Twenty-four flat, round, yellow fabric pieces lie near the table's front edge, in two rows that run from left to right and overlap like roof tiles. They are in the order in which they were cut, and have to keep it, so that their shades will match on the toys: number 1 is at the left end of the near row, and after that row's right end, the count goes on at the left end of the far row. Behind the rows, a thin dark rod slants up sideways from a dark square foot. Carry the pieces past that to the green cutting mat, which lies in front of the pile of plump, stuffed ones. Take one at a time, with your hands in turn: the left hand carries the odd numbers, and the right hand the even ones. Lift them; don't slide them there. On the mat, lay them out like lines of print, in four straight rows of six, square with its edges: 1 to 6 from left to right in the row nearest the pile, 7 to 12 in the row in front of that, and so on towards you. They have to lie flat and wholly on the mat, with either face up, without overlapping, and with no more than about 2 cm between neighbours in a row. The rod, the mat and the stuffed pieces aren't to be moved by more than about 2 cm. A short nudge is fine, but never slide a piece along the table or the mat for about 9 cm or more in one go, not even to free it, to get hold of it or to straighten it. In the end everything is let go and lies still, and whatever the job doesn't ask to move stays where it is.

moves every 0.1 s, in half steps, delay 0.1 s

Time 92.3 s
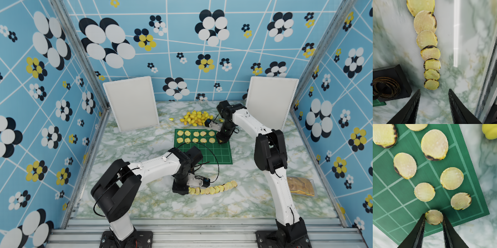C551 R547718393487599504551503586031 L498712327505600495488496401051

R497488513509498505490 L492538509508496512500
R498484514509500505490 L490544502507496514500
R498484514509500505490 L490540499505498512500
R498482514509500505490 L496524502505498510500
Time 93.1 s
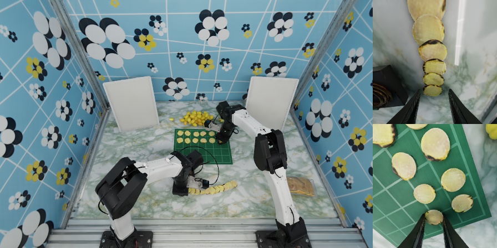C551 R547718393487599504551503586031 L496718327500600498491498400051

R498484514507500504490 L497508500
R498484514507500504490 L497508500
R498484514507500504490 L497506500
R498484514509500505490
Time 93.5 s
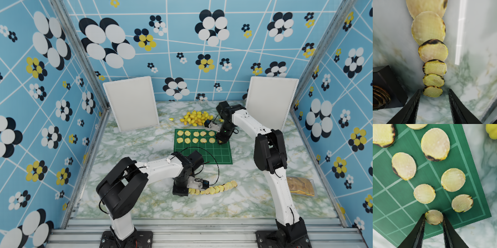C551 R547718393487599504551503586031 L496719327499600499491499400051

R498484514509500505490
R498484514507500504490
R497478513509500505490
R495474512509500505490
R494468516510500506490
R492462519510500506490
R492462519510500506490
R492462519510500506490
R493472518509500505490
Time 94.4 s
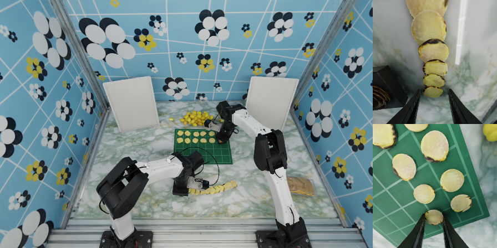C551 R547718393487599505551503586031 L496719328498600499491499400051

R494480513509500505490
R494484513507500504490
R495488512507500504490
R497488510506500502490
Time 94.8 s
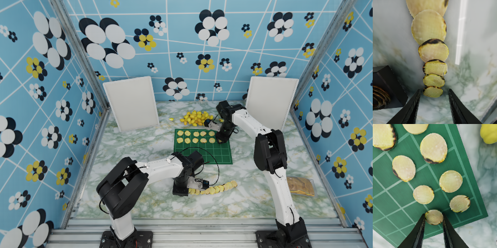C551 R547718394487599505551502586031 L496719328498600499491499400051

R497488510506500502490
R497486510506500502490
R495486509506500502490
R497484510506500502490
R497484510506500502490
R498484509
R498486509
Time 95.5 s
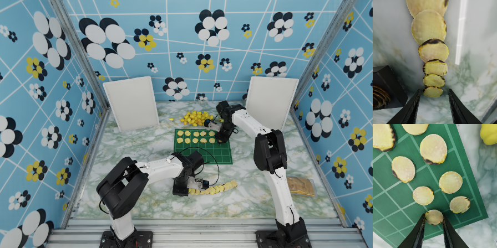C551 R546718394487599506550502586031 L496719328498600499491499400051

R499486507
R498486506
R499486504
R500486503
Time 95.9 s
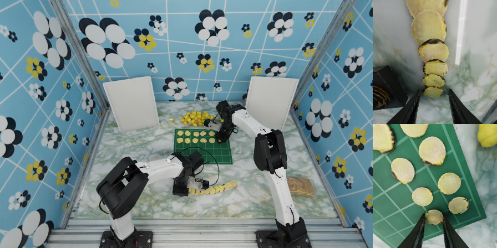C551 R546718395486599506550501586031 L496719328498600499491499400051

R499486504
R500488503
R500488503
R500488503
R500488503
R500488503
R500490503
R499494502
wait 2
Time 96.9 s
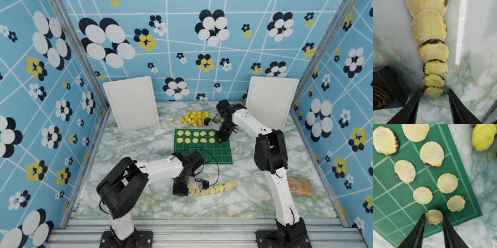C551 R546716395486599507550501586031 L496719328498600499491499400051

hold
R500500500500500500514 L502500504500500500473
R500502500500500500511 L503498505500500500473
R499496502499500502508 L505492507498500499485
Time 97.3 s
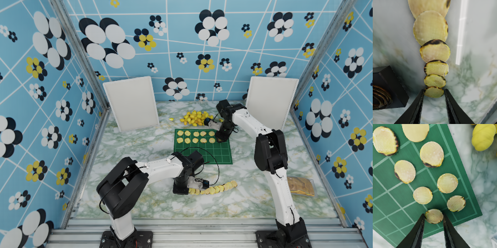C551 R546716395486599508550501586042 L496719328498600500491500400033

R499488502 L506490505498502496491
R499472504502500504500 L512468510498502490492
R499464502502500507500 L520448514499502486492
R487444478501496508500 L509428523497498482490
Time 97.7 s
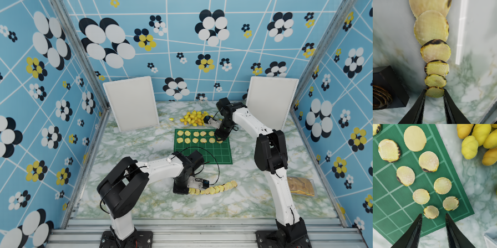C551 R545712397484598511550498586042 L496717329500600499492499400032

R474420460501492511500 L497416529498494480490
R457396430501490511509 L471418541500490479490
R445390401498486512509 L456422552500486479490
R429400370494482510505 L451438571501486480490
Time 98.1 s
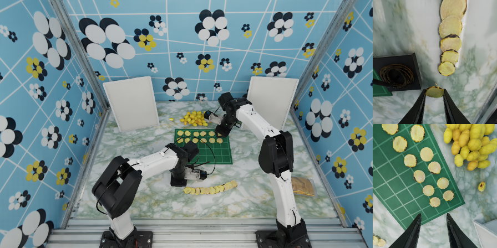C551 R541696391479597516547496588050 L492710336505600498500498400032

R424414355491482508500 L452452585501486480490
R423438346488482505500 L460466597503488481490
R424454345487482502500 L468482604501488483490
R423488343486480498500 L483492604500488487490
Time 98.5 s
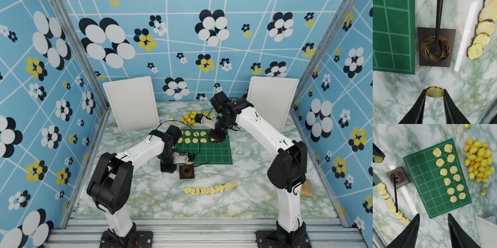C551 R526678366472595514533496594050 L481708354511599501515499401031

R420514344487480494500 L494492603500488487490
R419550354486482488500 L511484601502488488490
R421574368489486483500 L521478596502486491490
R430602397491490479500 L531476584500486494490
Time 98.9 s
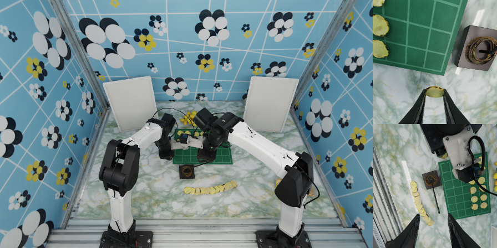C551 R511682341475597504517500599050 L482709372513599503523500403031

R439620417495494478500 L536476575498484496490
R451644446495496475500 L539484559496482499490
R460664464495498469500 L539490546496482502490
R471662478496498468500 L539500528493482505490
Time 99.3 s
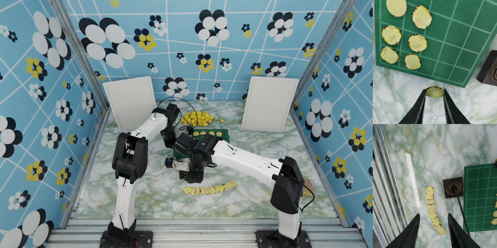C551 R503699330485599501511500599050 L487710384513599504531500405031

R482646485496500468500 L540504518494484508490
R498616490496502473500 L526510503494488508490
R508594494498502477500 L510516495495492509490
R511570496499504483500 L498512490496494507490
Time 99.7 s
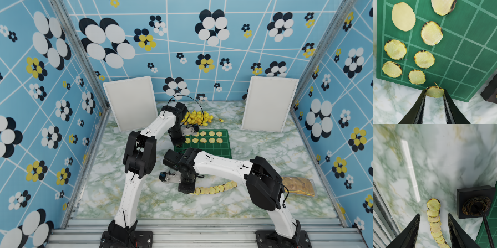C551 R501712328495600500509500600050 L491714385509600502535499406031

R512562495499502483500 L495508493499496504490
R515556492497502485500 L498504493
R516554490496502483500 L501500496
R515546492496502486500 L504492501
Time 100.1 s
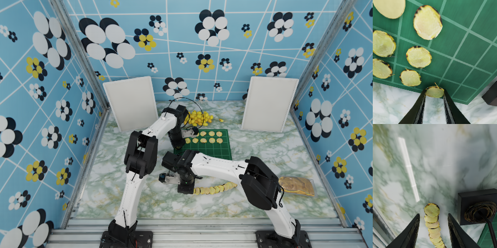C551 R501714329496600502510499600050 L490716384506600500536498407031

R515544489495502488500 L506490502
R515544489495502488500 L506490502
R515544489495502488500 L504490501
R515540489495502488500 L504490501
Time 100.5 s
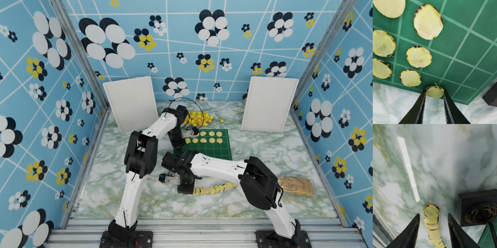C551 R501718328499600501510499599050 L490716384506600500536498407031

R512526492496502492500 L504490501
R507510495 L504492501
R505504497 L503492503
R504504498 L502492501
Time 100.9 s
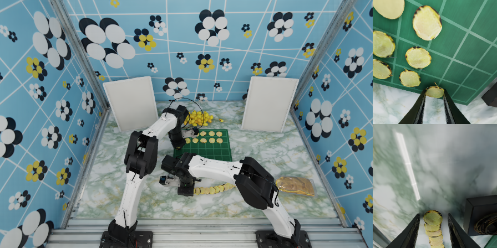C551 R502719328500600500511500599050 L490716384506600500536498407031

R505504497 L502492501
R505504497 L502492501
R504504498 L500492503
R504504498 L500492503
R505504497 L502492501
R505504497 L502492501
R505504497 L502492501
R504504498 L502492501
R505504497 L502492501
R504504498 L502492501
R504504498 L502494501
R504504498 L502496501
R505504497
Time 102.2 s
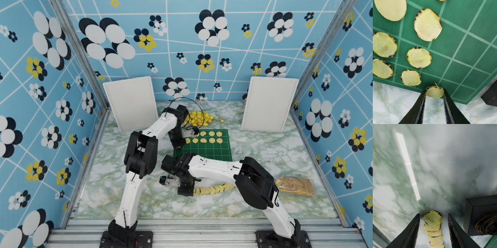C551 R502719328500600500511500599050 L490715384506600501536499407031

R504504498
R504504498
R503502497498500499473 L500500500500500500514
R501500496498500499473 L500500500500500500511
R501498496498500499485 L502494501500500500508
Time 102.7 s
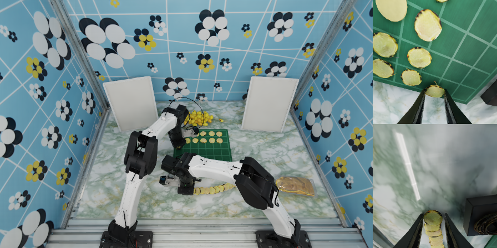C551 R502719328500600500511499599031 L490715384506600501536498407043

R500492497499500502493 L500488503
R496474499500498506493 L503472505501500496500
R492454501501498511493 L504456508504500493500
R495416509500498521490 L486452488502502491500
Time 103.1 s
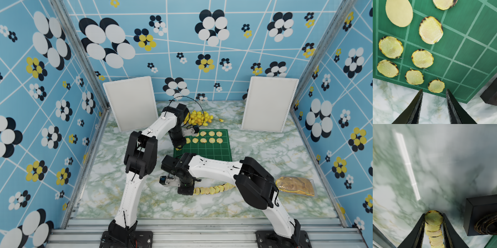C551 R502719328500600500511499599031 L492713385508600503536500407042

R501380517501500530490 L468450470502502491500
R514342530505500541490 L447462442501504490509
R525326542505500546490 L432480429501506490509
R540342558505500546490 L430500415503510490505
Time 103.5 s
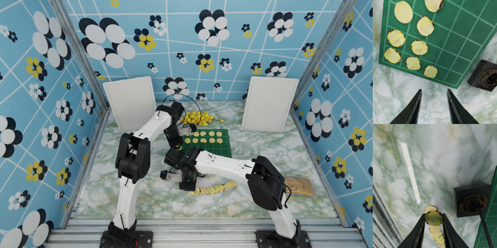C551 R503703331486599502513500599031 L485705376513599503537498407051

R545364567505500546490 L437508410506512490500
R549400581504500542490 L452512405506518490500
R549418594505500541490 L464512407508520491500
R532444608507500535490 L488510403507524495500
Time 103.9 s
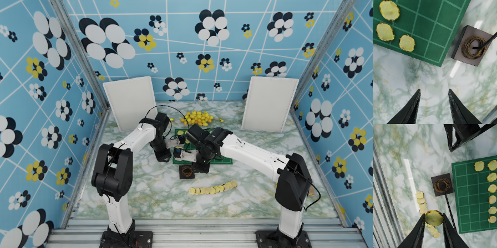C551 R515689347469595504521503598031 L474705356517598503532497405051

R515460615510502532490 L507508396504528498500
R485482621511500527490 L541502396503530500500
R464510624510502522490 L568502395500534503500
R443538614509504518490 L594508404498528506500
